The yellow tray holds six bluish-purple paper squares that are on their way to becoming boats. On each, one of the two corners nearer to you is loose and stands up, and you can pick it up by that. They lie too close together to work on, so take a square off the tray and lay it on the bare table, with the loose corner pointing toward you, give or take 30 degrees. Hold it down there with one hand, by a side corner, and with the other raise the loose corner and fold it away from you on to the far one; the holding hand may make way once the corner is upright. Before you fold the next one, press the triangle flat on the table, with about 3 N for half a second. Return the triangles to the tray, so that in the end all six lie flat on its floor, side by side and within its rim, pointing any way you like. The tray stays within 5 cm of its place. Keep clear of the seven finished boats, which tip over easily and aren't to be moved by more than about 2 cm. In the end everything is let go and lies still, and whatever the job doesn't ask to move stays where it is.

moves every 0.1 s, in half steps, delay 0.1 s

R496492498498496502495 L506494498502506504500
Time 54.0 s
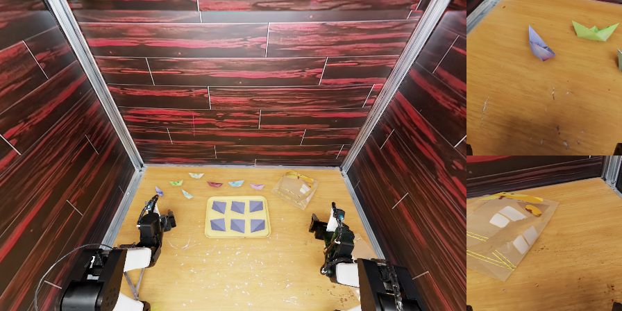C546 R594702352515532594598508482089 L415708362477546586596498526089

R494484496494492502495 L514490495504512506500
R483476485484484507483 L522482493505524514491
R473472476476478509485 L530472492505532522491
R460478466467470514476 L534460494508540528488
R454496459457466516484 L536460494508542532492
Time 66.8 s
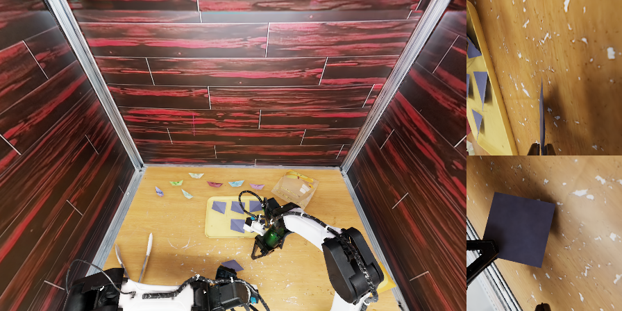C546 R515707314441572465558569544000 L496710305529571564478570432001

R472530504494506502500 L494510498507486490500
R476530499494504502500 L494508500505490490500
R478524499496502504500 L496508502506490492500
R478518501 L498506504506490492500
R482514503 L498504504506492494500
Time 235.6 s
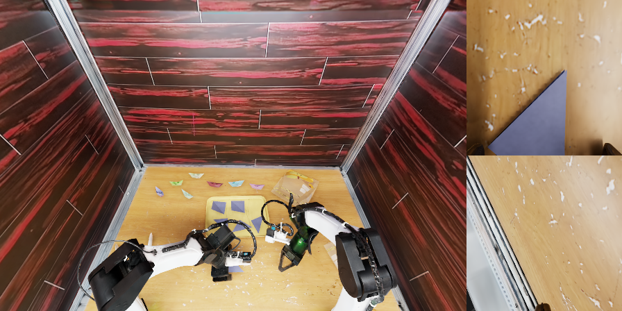C546 R540705303447568450546573551000 L494722311538593498499498400073

L525480521509504487500
L517492515506502492500
L509502510
L506506506
L502512504500500500500
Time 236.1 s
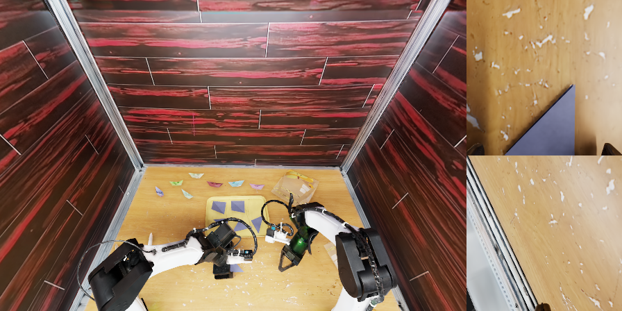C546 R540705303447568450546573551000 L497720313542591500498501400073

L500516500498500502500
L498520498496500504500
L498514500
L500508502
L500506502
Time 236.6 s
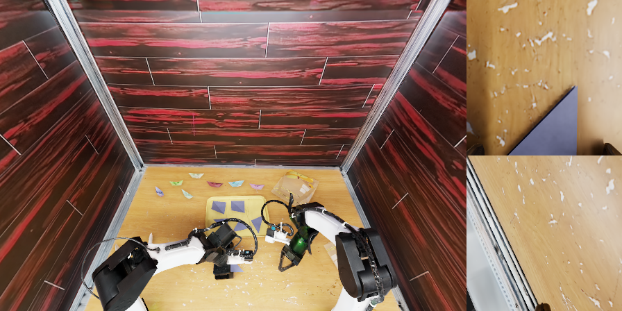C546 R540705303447569450546573551000 L497722313541591499497500400073

L500506502
L500506502
L500506500
L498506500
L498506500
L498506500
L498506500500500502465
L498506500500500502465
L496506500500500502481
L494506500500500504492
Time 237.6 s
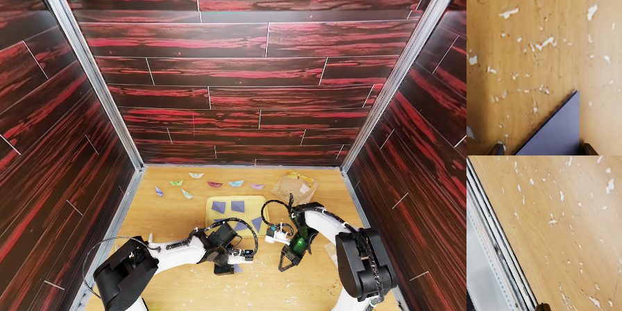C546 R540705303447569450546573551000 L497722313541591498497499400047

L494506500500500504492
L494506500500500504492
L494506500
L494506500
L494506500
L494506500
L494506500
L494506500
L494506500
L494506500
L498490502504498500490
L500474506508498496490
L500474506508498496490
L500474506508498496490
L500476504508498496490
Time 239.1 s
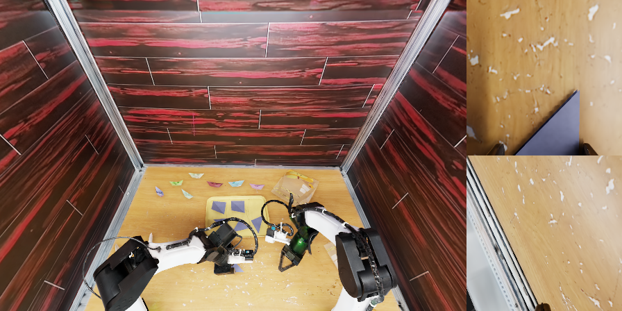C546 R540705303447569450546573551000 L497722314541591498497500400047

L502476504506500496490
L502478502506500496490
L502478502506500494490
L500480502504500496490
L500490500
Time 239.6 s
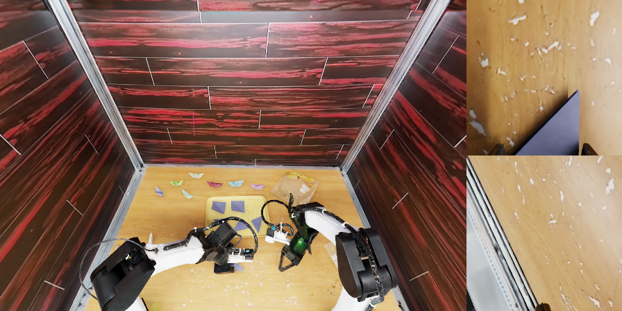C546 R540705303447569450546573551000 L498720314543590501497502400047

hold
L496504496
L496504496
L496504496
L496504498
L498504498
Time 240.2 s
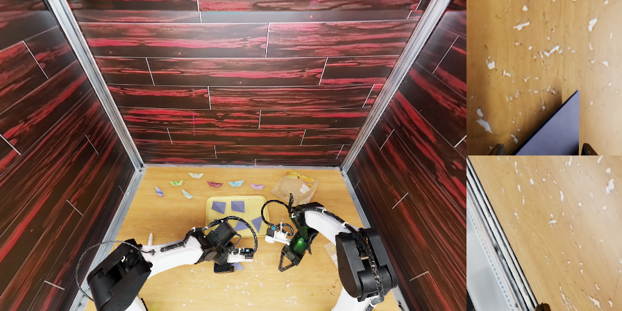C546 R540705303447569450546573551000 L498718314544590501497503400047

L498504498
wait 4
L502492508500494500490
L503480514500490500490
L508464536500484502490
L515448555500478504490
L529442580502476500490
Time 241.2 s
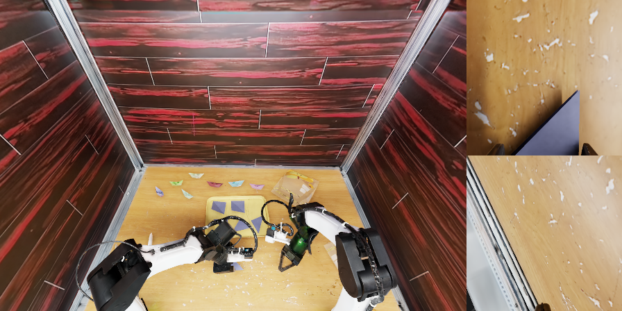C546 R540705303447569450546573551000 L498717316542591502500502400047

L529458586498474500490
L518484563494480504490
L518498561494480504490
L524500567496482502490
L528500573498482498490
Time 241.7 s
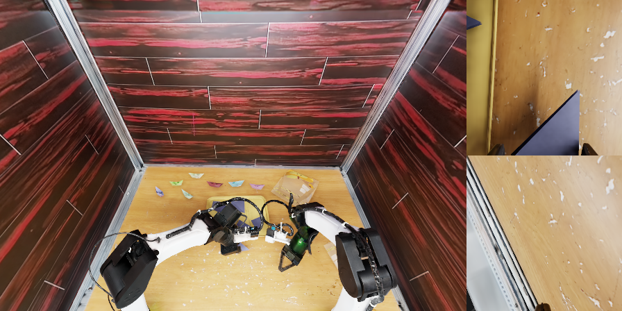C546 R540705303447569450546573551000 L503710330541591507511503401047

L531498582500480496490
L533496584498480496490
L535496578498482496490
L535496582498482496490
L535498580498480496490
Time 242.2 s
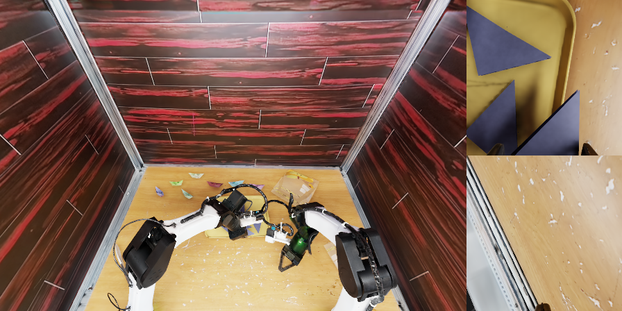C546 R540705303447569450546573551000 L509711345542590511520503402047

L530500574498482496490
L532502576496482496490
L533502578496482496490
L530502572496484496490
L528512573496486498490
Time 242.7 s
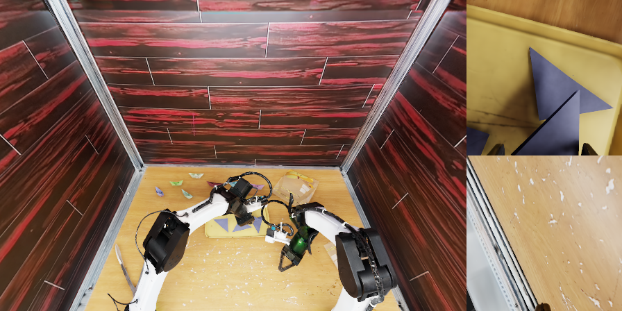C546 R540705303447569450546573551000 L516711360543589515529502404047

L526520569494488500490
L524522561494490500490
L515532547492492502490
L506534536490494505490
L505528526490494505490
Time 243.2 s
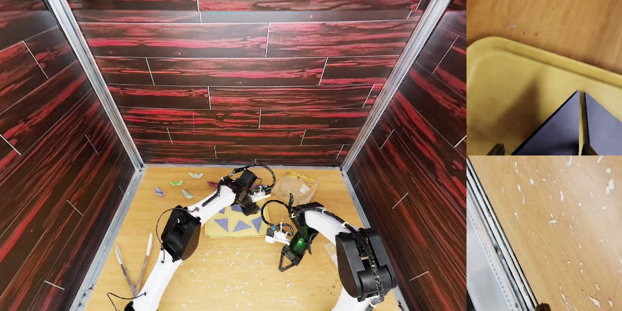C546 R540705303447569450546573551000 L522714372542589516533502406047

L503514516492496502490
L498502506494496500490
L498496504
L500498506
L502498506
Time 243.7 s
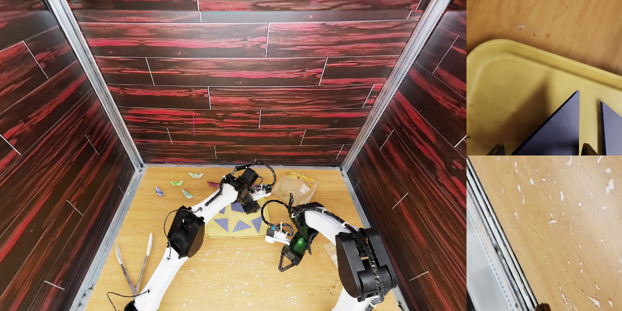C546 R540705303447569450546573551000 L522716375540591514534500406047

L504496508
L504496508
L504498508
L502512502
L500526498496500500490
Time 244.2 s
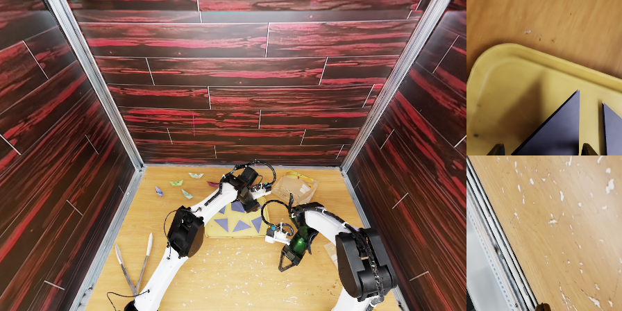C546 R540705303447569450546573551000 L522715376540590515535500406047

L500530496494500502490
L500534494494500502490
L500532496
L500522496496500502490
L500520496
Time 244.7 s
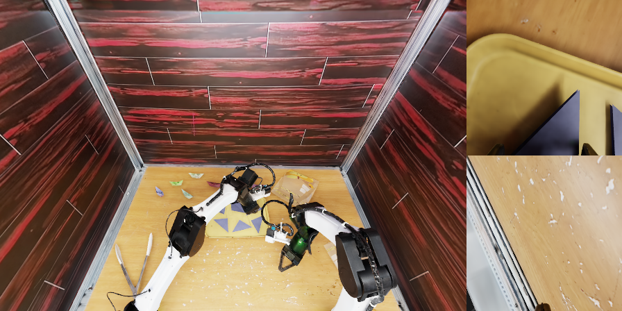C546 R540705303447569450546573551000 L522719375539591513536498407047

L500522496
L500518496
L502514498
L500514496
L500514496
L500514496
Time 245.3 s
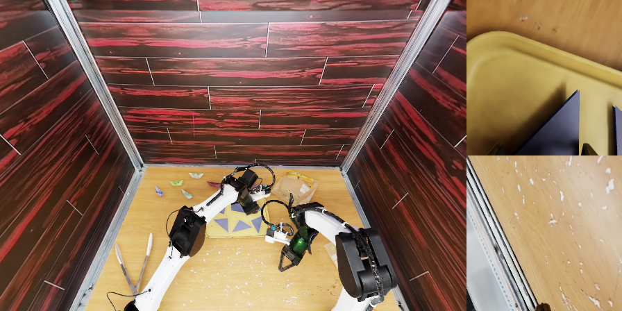C546 R540705303447569450546573551000 L522720375539591513536498407047

L500512496
L502508498
L502504498
L502504498
hold
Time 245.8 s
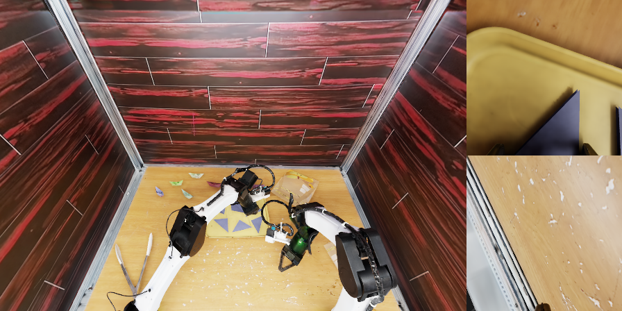C546 R540705303447569450546573551000 L521721375539591513536497407047

hold
hold
hold
L500502498498502500516
L500502498498502500516
L500502498498500502512
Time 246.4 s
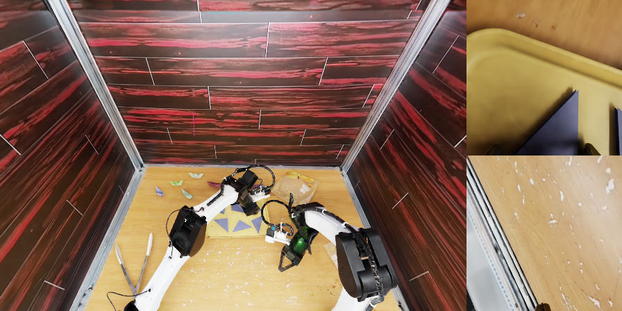C546 R540705303447569450546573551000 L522721375539591512536497407055

L496502500
L496502500
L496502500
L500464504506500498500
L505424510514500493500
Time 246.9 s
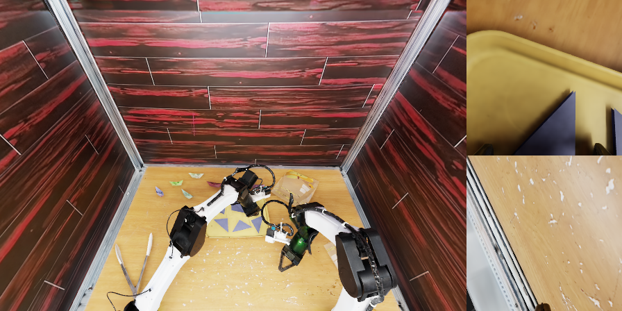C546 R540705303447569450546573551000 L522721375540591511536496407061

L505406510515500489500
L505388512519500487500
L492388508529512490500
L478398505540524496500
L468408504548534499500
L469412512554540499500
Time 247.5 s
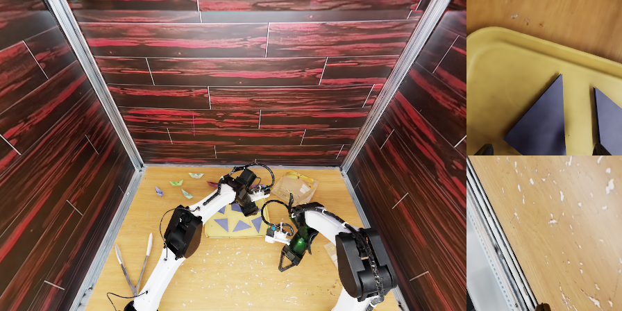C546 R540705303447569450546573551000 L519716372540591514530502405061

L469412518558542499500
L469410522558544499500
L469412520558544499500
L471414518558546499500
L471420514556546497495
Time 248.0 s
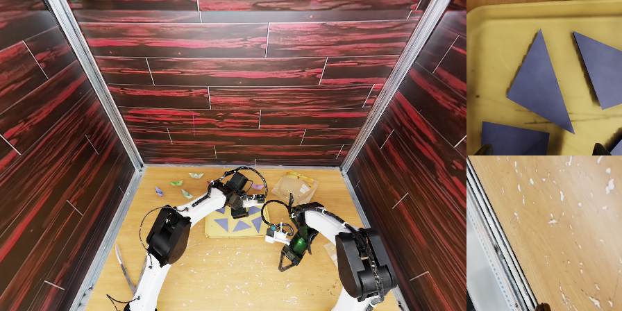C546 R540705303447569450546573551000 L511712370540589522504522403061

L474422509556548497495
L474422509556548497495
L476420507556550497500
L476420505556550497500
L474420505554550497500
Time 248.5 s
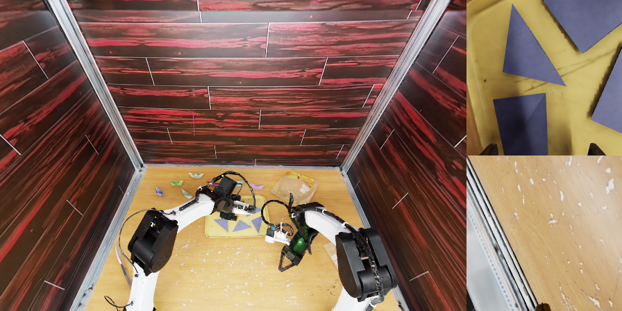C546 R540705303447569450546573551000 L503709367543585529477542412055

L474422503554550497500
L474424501554550497500
L474428499554550497495
L474428497554550497495
L485428511554544497500
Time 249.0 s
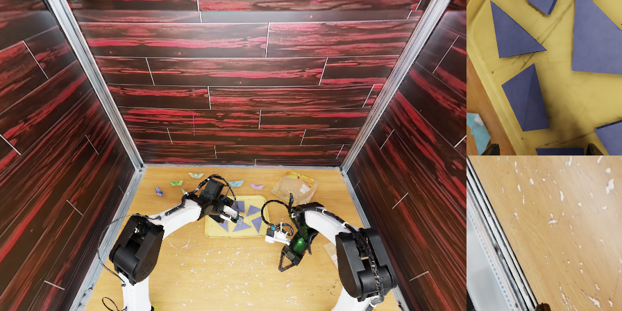C546 R540705303447569450546573551000 L494706366548581535453557433052

L495428522554538497500
L507444522542526496500
L513460513528518494500
L512470507518512493500
L510476505512508493500
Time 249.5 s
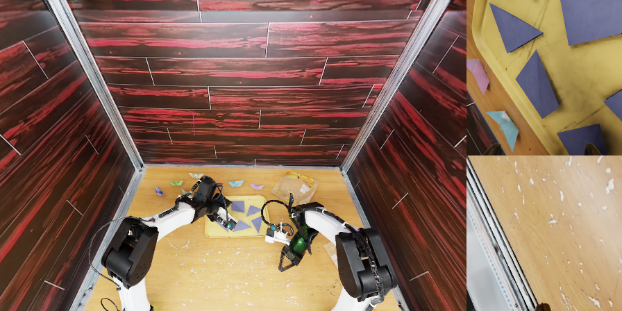C546 R540705303447569450546573551000 L492704368552575540441566453051

L510484501508506494500
L510492501506504494500
L510496499504504496500
L510498499504504496500
L510492499504504494500
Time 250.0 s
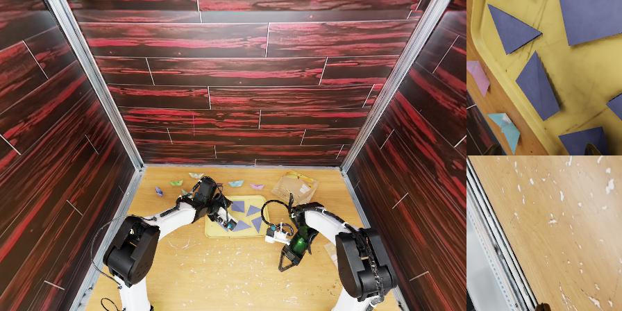C546 R540705303447569450546573551000 L492706368552575540440566454051

L510484499506504494500
L510480499506504494500
L510476499508504494500
L510476499508504494500
L510478499508504494500
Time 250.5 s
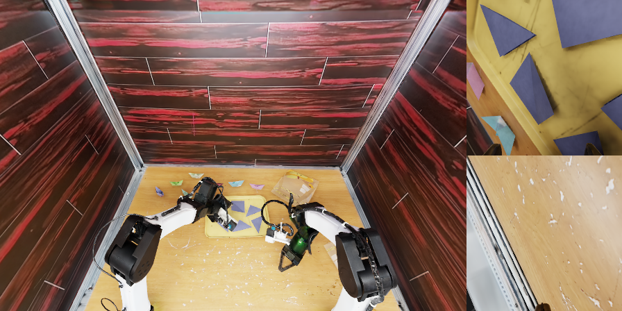C546 R540705303447569450546573551000 L492707368552576539440565453051

L508478500506504494500
L506480500506504496500
L504480500504502496500
L504482500
L502484500
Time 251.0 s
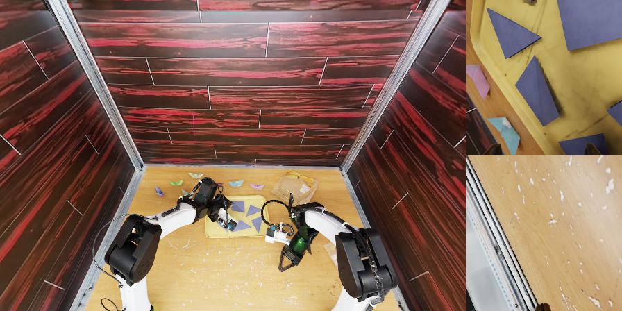C546 R540705303447569450546573551000 L493706368554574539441567455051

L500488500
L498494500
hold
hold
hold
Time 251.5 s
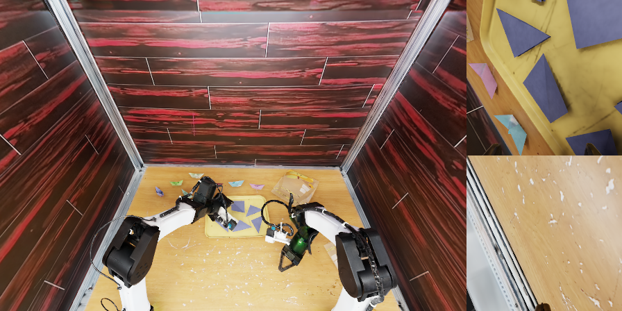C546 R540705303447569450546573551000 L494704368555573540441568456051

L502520504498490500500
L505536510498482502500
L503534512498482502500
L509536522500482502500
L513538525500484502500
L514544527500486502500
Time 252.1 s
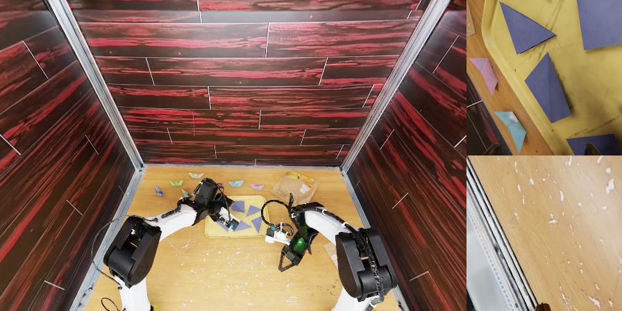C546 R540705303447569450546573551000 L495705369554572544445569454051

L514538527500488502500
L512524527502488500500
L509520526502490502500
L509520522502492502500
L509526520500494502500
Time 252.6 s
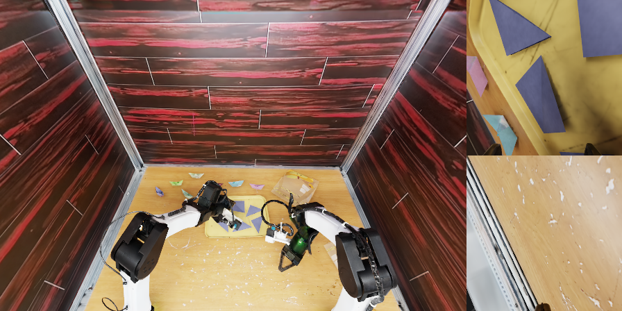C546 R540705303447569450546573551000 L496710371552572546446569451051

L507532516498494504500
L505530514498494504500
L505522514
L505514516
L505514516
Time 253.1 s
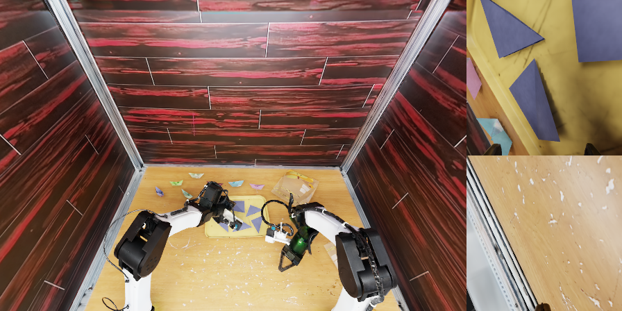C546 R540705303447569450546573551000 L496712371551573545446568450051

L505514514
L505514510
L502508506
L500502504
L500498504
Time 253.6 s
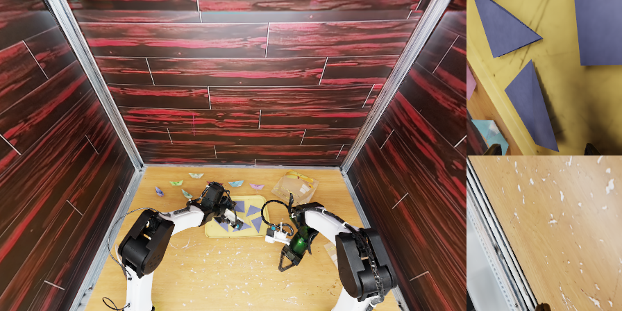C546 R540705303447569450546573551000 L497714373549574546446567449051

hold
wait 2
L506504506
L513504509
L515506513
L515508509
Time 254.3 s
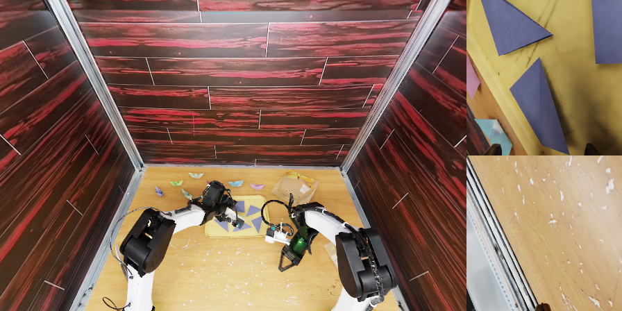C546 R540705303447569450546573551000 L498714374549573547447568450051

L514508507
L512510505
L512510505
L506510502
L502508498
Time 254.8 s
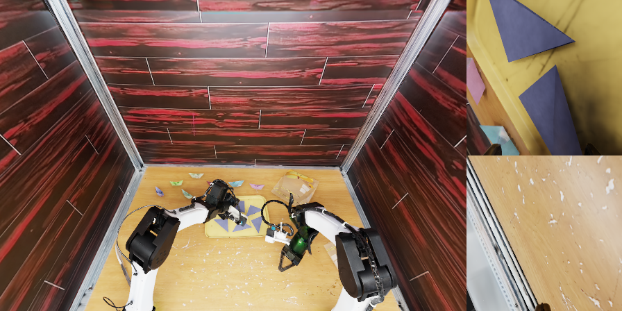C546 R540705303447569450546573551000 L501714377550572548447569450051

L500508494
L498508494
L498506494
L498506494496502502460
L498506494496502502460
L500506496498502500474
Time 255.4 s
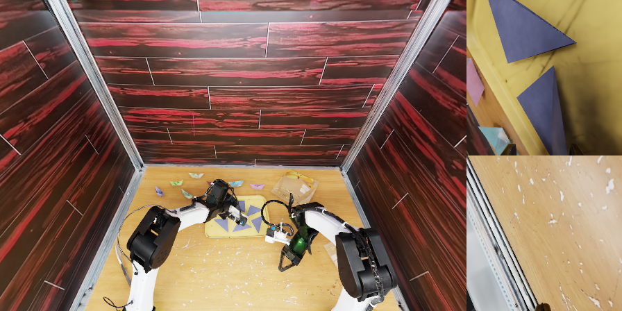C546 R540705303447569450546573551000 L501715377549573547447568450021

L500504496498502500494
L500504498
hold
hold
hold
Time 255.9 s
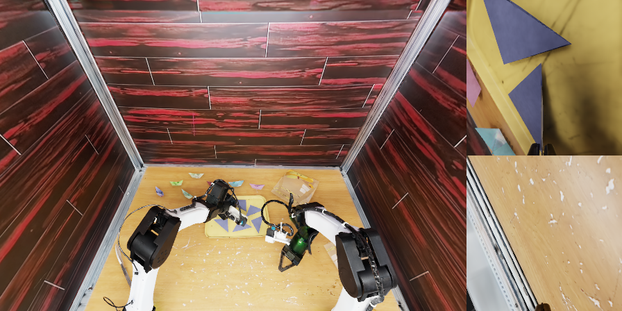C546 R540705303447569450546573551000 L501715377549574547447568449001

hold
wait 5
L498482496504500498500
L494466494508500496500
L494466494506500496500
L494468494506500496500
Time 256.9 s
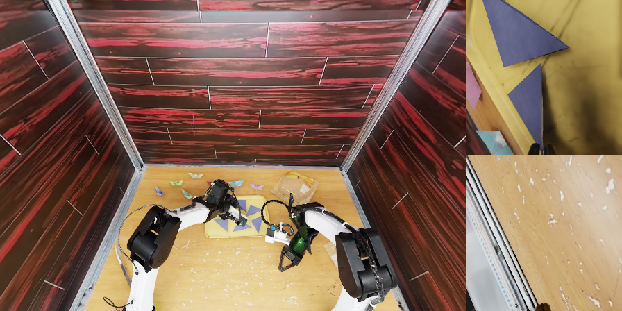C546 R540705303447569450546573551000 L501715376550573546446568450001

L498468496506500498500
L498470496506498498500
L496470498506498498500
L494470498506498498500
L496472500506498498500
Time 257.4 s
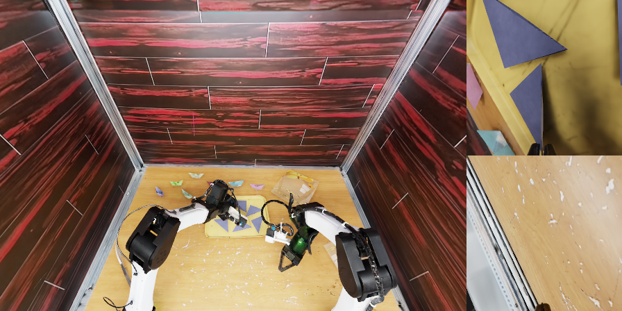C546 R540705303447569450546573551000 L501715376551573546446568450001

L498480502
L498494502
L498502502
L498504502
L498504502
L498502502
hold
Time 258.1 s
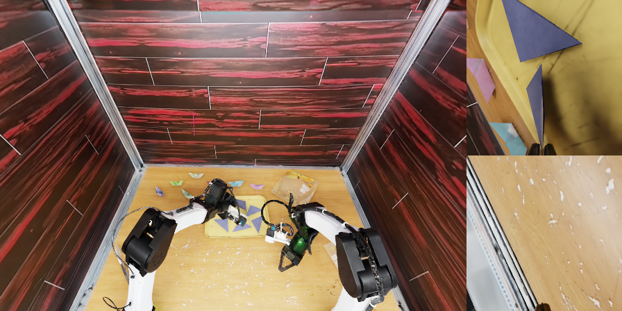C546 R540705303447569450546573551000 L501711376551571548447570452001

hold
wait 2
L502482502504500498500
L502460504508500496500
L493448478506488496500
L483440453502476498500
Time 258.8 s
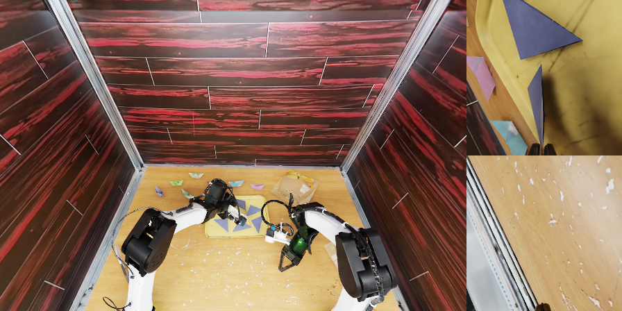C546 R540705303447569450546573551000 L500710376551571549448570452001

L481446445500472500500
L492458434500468498500
L494480426500462498500
L490496426500462498500
L490498428502462498500
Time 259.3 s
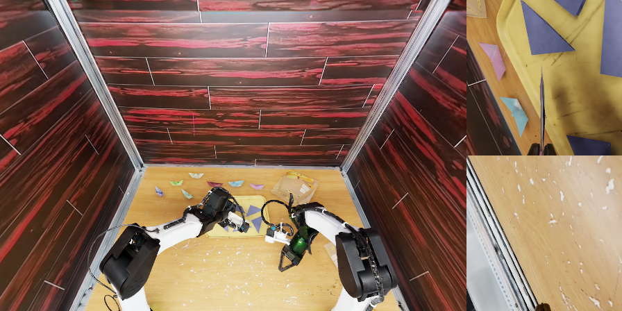C546 R540705303447569450546573551000 L499701362543570557455571446001

L486494435502460498500
L484496433502458498500
L485494449502466498500
L481498445500464500500
L478500437500462502500
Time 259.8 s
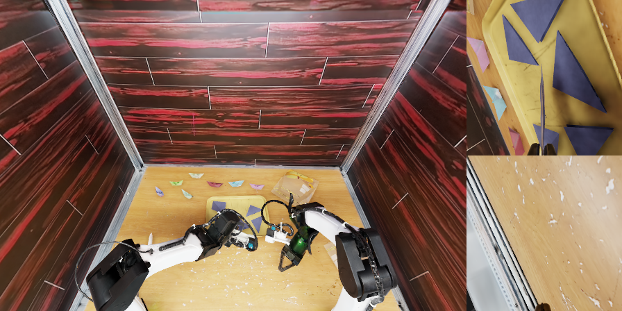C546 R540705303447569450546573551000 L499702346532570564465572440001

L478502423502458502500
R485502511500502502500 L487496415502458500500
R471504522502504504500 L485492417504454498500
R460504532502508504500 L482486427504454496500
R440504539502510506500 L480490429506454498500
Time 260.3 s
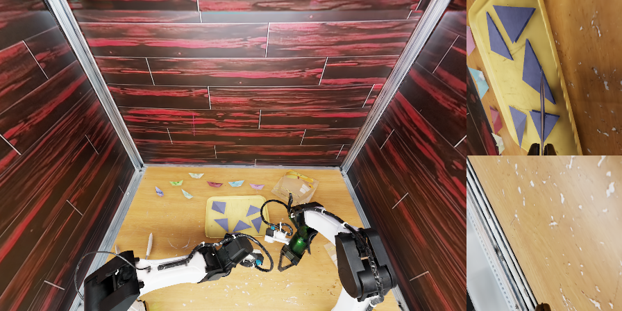C546 R539705304447569451546572551000 L500702329520570569476572434001

R428506542500512504500 L480496433506456500500
R422506543498514504500 L478510429506458504500
R415506547498516504500 L472532431504466506500
R409506549498518504500 L466546436504472508500
R409506549498518504500 L465544446506478506500
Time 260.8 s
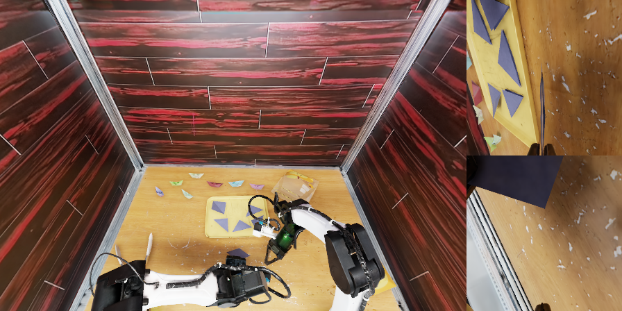C546 R527705310445569453547572550000 L500704312509569572490572432001

R408514545498518502500 L469546454506482504500
R416520543500518500500 L472544462504486504500
R428522536500516500500 L474538473504490506500
R443526523500512502500 L479524487506492506500
R455528515500510502500 L482516497506494506500
